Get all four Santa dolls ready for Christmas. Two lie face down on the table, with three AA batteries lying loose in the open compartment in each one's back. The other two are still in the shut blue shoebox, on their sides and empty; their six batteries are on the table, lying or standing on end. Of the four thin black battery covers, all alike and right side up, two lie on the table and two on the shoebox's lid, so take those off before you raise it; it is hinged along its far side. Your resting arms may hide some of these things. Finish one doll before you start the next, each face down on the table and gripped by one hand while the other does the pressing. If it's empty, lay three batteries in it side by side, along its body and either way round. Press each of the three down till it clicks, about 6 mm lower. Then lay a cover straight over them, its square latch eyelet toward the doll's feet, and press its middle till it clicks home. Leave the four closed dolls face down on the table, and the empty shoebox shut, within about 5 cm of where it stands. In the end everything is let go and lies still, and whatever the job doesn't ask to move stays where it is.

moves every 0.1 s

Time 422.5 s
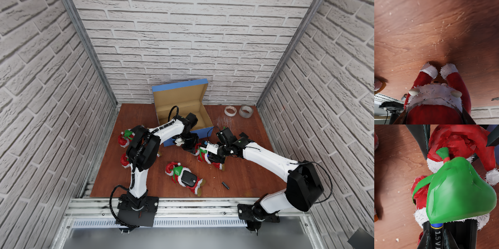C552 R540697345459589520532493595021 L520701356544588485534499594048

hold
hold
hold
hold
hold
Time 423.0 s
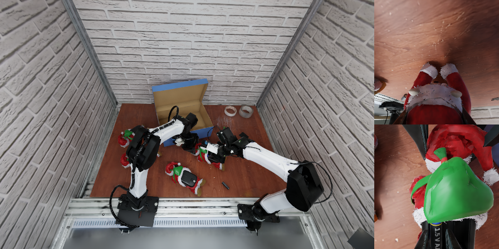C552 R540697346459589520532493594022 L520701356544588485534499594048

R505489496500500499500
R511479491499501499500
R518480478497506496500
R523484467494511494500
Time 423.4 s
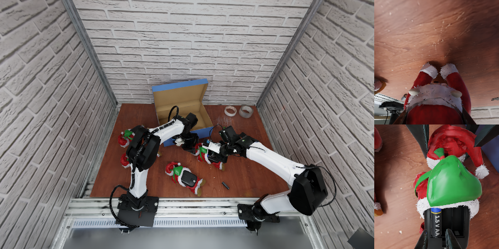C552 R543691344460589522534492594022 L520701356544588485534499594048

R520494470494510494500
R522510465490514492508
R525522460488517489508
R522522466489514490505
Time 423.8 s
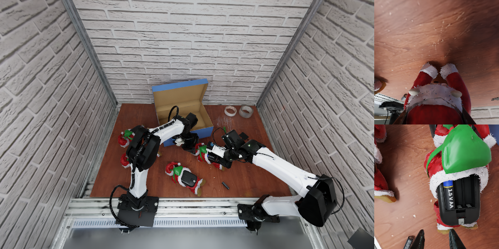C552 R548691335467592520544496590029 L520701356544588485534499594048

R523520466490516490500
R524520466490519490500
R520519469491515492500
R522521467491517491500
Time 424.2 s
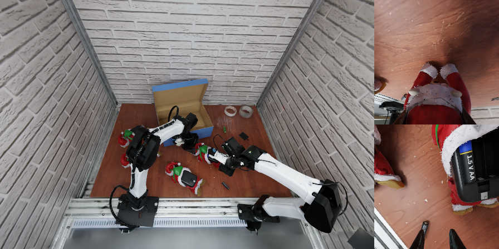C552 R552694327476596517555500583029 L520701356544588485534499594048

R524522466491519490500
R521520470492515491500
R522522471492515491500
R521523474493515491500
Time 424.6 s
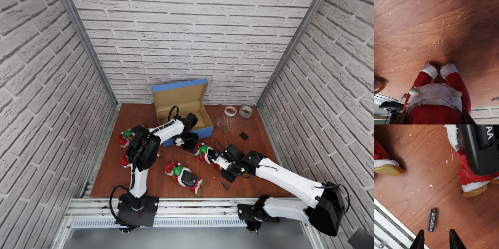C552 R556699319484598513566501575029 L520701356544588485534499594048

R520524473493514491500
R517523479495512493500
R514521485496510494500
R512520488497507495500
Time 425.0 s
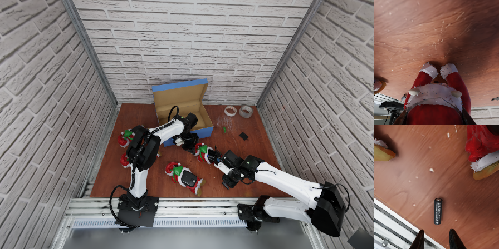C552 R560704313490599508573502568029 L520701356544588485534499594048

R509518490498505496500
R508517492499504496500
R507516494500503497500
R506516496500502497500
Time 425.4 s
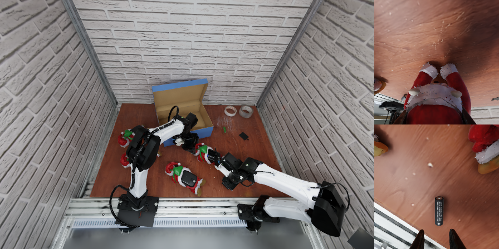C552 R561707312491599507575502566029 L520701356544588485534499594048

R506516496500501497500
R505515497500501497500
R506513496500501496500
R506511496499501496500
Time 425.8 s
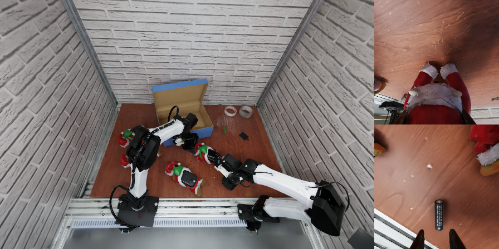C552 R561709312490599508576502566029 L520701356544588485534499594048

R506510496499501496500
R507509495499501496500
R507509495499501496500
R507509495499501496500
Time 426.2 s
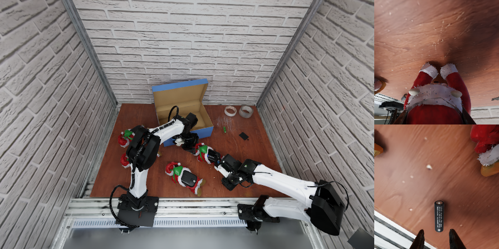C552 R561710312491599508576501565029 L520701356544588485534499594048

R506507496499500497500
R504504498
R502502499
hold
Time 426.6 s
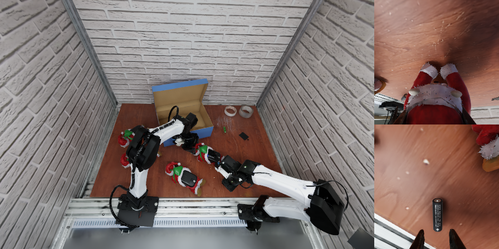C552 R562712311493599508576500565029 L520701356544588485534499594048

hold
hold
hold
R501507501
R501513502500501500500
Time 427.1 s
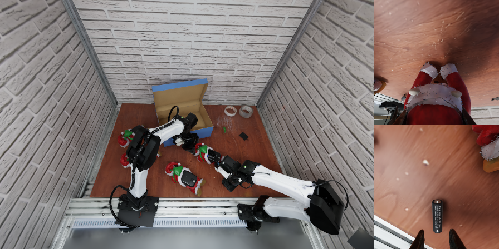C552 R562713311494600507576500565029 L520701356544588485534499594048

R501518503
R499519504
R497516506
R496513507
